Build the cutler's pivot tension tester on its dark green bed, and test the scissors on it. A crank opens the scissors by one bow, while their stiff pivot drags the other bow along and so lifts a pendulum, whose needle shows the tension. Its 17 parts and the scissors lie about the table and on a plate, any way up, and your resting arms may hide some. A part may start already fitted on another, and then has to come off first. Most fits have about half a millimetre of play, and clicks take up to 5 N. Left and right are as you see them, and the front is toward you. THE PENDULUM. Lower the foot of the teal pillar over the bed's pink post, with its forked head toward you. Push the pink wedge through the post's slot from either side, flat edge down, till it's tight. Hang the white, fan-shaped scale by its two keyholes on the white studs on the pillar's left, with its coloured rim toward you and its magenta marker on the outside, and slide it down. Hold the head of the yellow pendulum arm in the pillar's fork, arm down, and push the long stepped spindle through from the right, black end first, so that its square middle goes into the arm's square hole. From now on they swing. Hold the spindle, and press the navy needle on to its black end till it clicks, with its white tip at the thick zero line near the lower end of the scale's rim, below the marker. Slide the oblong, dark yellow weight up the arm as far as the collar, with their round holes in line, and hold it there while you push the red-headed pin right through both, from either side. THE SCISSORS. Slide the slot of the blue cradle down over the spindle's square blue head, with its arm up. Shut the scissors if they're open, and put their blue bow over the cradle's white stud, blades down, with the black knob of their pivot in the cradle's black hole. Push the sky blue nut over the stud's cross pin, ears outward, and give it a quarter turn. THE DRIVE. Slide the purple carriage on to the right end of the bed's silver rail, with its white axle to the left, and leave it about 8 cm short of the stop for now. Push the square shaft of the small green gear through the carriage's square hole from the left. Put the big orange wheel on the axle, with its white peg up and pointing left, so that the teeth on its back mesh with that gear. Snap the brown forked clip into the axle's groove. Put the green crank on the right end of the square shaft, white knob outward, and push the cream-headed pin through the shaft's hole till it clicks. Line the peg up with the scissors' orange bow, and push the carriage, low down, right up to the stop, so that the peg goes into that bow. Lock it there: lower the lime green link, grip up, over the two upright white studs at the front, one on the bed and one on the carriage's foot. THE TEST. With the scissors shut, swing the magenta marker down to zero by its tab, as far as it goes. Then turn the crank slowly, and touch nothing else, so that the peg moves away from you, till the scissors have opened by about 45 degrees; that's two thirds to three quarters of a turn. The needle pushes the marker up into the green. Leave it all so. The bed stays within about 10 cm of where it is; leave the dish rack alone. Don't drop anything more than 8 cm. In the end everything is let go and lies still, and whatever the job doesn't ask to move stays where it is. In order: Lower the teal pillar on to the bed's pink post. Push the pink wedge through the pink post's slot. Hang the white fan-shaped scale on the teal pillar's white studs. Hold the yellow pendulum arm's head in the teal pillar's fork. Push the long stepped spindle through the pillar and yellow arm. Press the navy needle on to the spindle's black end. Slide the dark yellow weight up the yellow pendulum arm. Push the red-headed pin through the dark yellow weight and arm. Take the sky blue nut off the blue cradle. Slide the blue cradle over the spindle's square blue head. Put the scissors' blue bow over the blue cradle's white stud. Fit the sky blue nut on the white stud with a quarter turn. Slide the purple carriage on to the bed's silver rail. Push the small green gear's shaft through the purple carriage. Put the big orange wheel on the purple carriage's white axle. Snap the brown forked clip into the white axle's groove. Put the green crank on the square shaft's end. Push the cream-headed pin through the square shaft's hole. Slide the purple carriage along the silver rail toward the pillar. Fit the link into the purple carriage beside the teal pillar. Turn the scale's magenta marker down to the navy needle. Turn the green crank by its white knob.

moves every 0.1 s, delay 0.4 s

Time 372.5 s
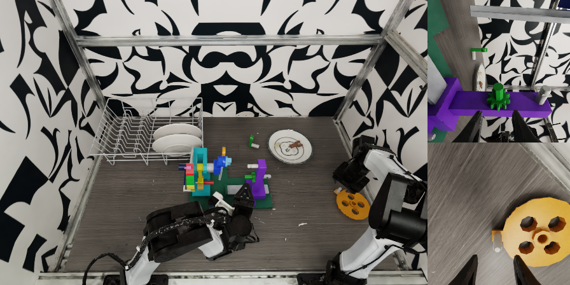C551 R627707367511599512564502423041 L533691358524503597500400503033

R503519498497499501500
R503514499497499501500
R502510500
R502509500
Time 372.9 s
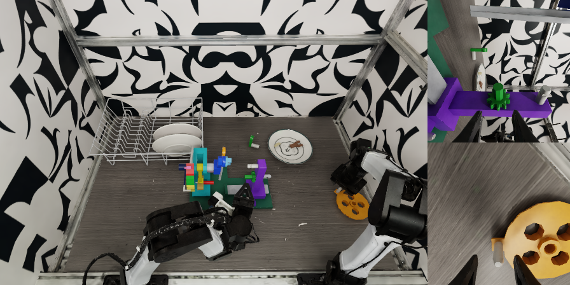C551 R627712368511599512564502423041 L533691358524503597500400503033

R502509499
R502509499
R502507499
R502503500
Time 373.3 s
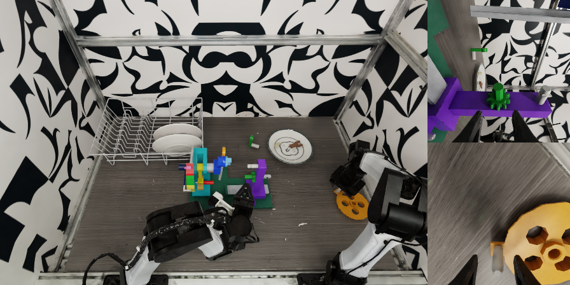C551 R627714368511599511564501423041 L533691358524503597500400503033

R502500501
R502499501
R502499501
R502499501
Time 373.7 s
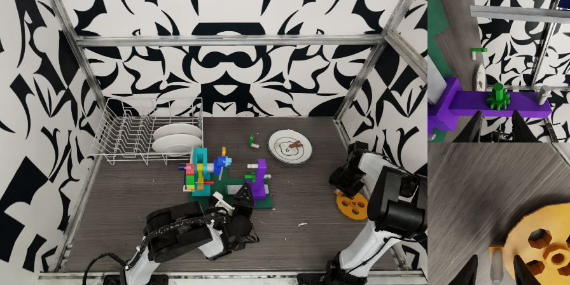C551 R627716367510599509565500424041 L533691358524503597500400503033

hold
hold
hold
hold
hold
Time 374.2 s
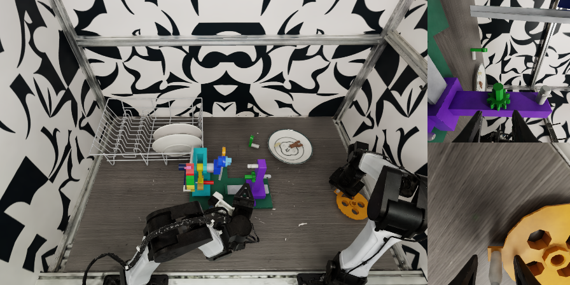C551 R628716367510599509565500424041 L533691358524503597500400503033

hold
R500500500500501500460
R500500500500501500460
R500500500500501500483
R500500500500500500490
R500500500500500500489
R500500500500500500489
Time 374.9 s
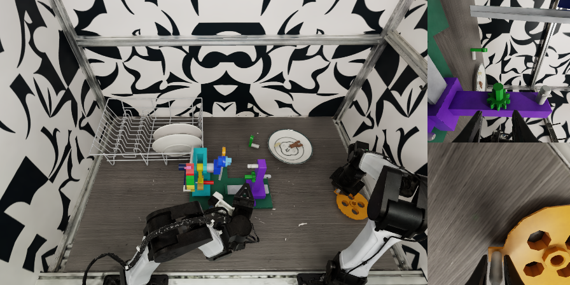C551 R628716367510599509565500424015 L533691358524503597500400503033

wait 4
L499493494507502513500
L497486489514505526500
L495486483518507537506
L497485478519508542506
L500486477518508544505
L501489477517508545500
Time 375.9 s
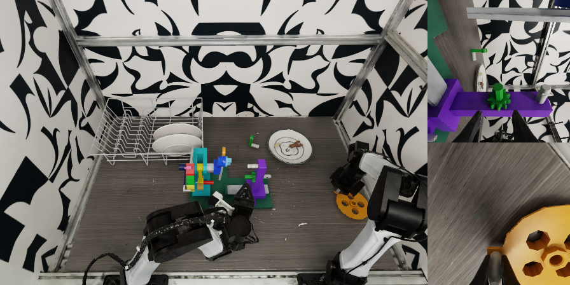C551 R628716367510599509565500424012 L532691358524502597511401499033

L500493477516508549500
L500497476516508553500
L500499476515508557500
L500503476515509560500
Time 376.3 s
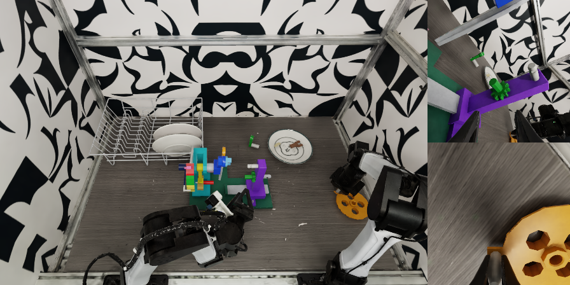C551 R628716367510599509565500424012 L530689352531499595546413484039

L498506476515509561505
L497510476514509562505
R498488494498500501490 L497511476514510563505
R496476489495500502490 L495511477514510563500
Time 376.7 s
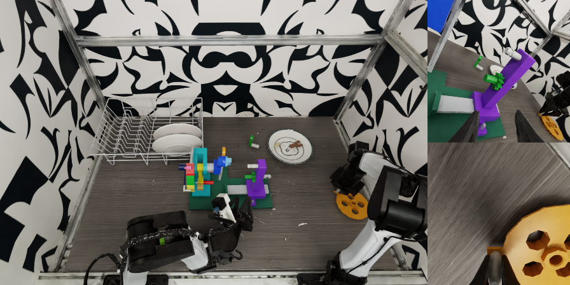C551 R628716367510599509565500424012 L529686345537502593579448469039

R497463493497499501490 L493510479515510562500
R497454497500498500490 L492509480515510562500
R490454499507489500490 L492505481516510561500
R482457499513480501490 L493500482516510559500
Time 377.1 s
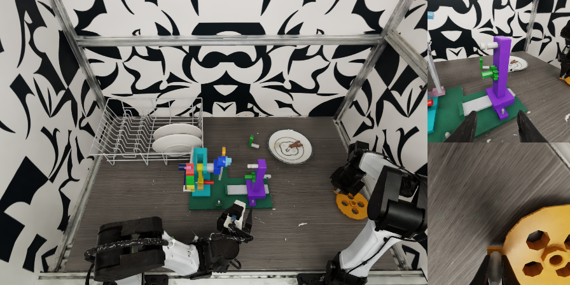C551 R628716367510599508565500424012 L529684337544511589590501456045

R465465489519465502490 L493496483516511558500
R451475479523453503490 L492496484516511558500
R441483469525447504490 L490494484516511557505
R437483470528444504490 L489493484516512557505
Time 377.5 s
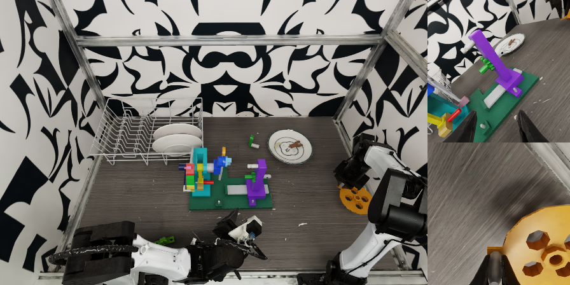C551 R627704369508599513569504428012 L527684328545525586562560450045

R436482473531443504490 L488491485517512556500
R436482472532442504490 L488488486517512556500
R436482471532442505490 L489487487517512555500
R436483469532443505490 L490487487516512554500
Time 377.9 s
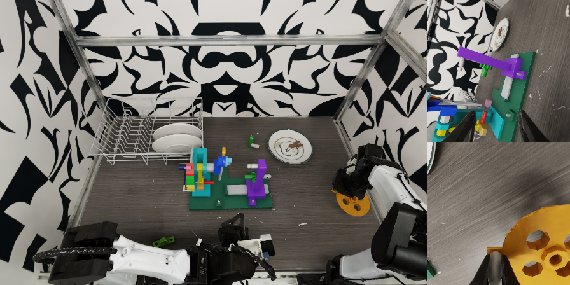C551 R612699357494594533592518465012 L527682322541536584514588455049

R438484468531446505490 L491491488515511550500
R440486465530448506490 L492491489514510546500
R443486466528450506490 L493491491513509539500
R444486465528451506490 L495491493512508534500
